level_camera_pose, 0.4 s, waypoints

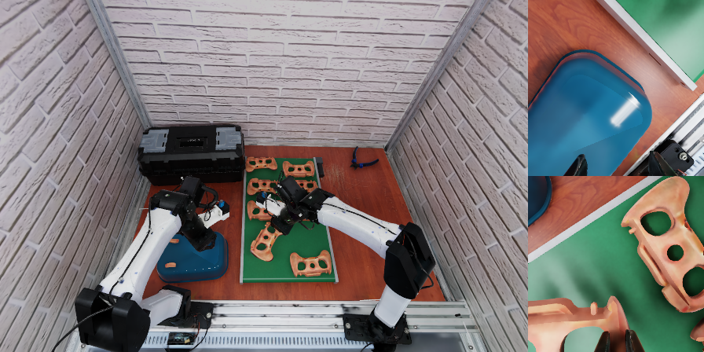R 68 780 387, -39 90 18, 51 5 86, 12. L -148 741 304, 22 97 3, 68 -14 -72, 41. Camera 900, 3 80 60, 100 -4 0
R517695347461590518551505586012 L463685326522597503568486428041

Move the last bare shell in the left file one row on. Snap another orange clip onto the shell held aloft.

R523696347480588544590499544000 L440691318513599498596487476041
